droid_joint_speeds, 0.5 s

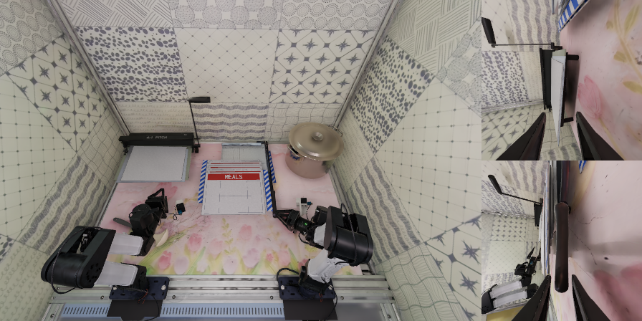R joints -19 94 12 37 -69 37, 266 -230 49, 55 79 -27, -1 -31 -95, 32. L joints -7 81 7 61 -6 89, 334 279 95, 97 -2 -25, -25 -1 -97, 46. Camera -121 -52 888, 64 -1 -77, 0 -100 1

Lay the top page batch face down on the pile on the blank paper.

[0.00, 0.00, 0.00, 0.00, 0.00, 0.00, 0.66, -0.68, -0.18, -0.06, -0.12, -0.64, -0.13, 0.50]
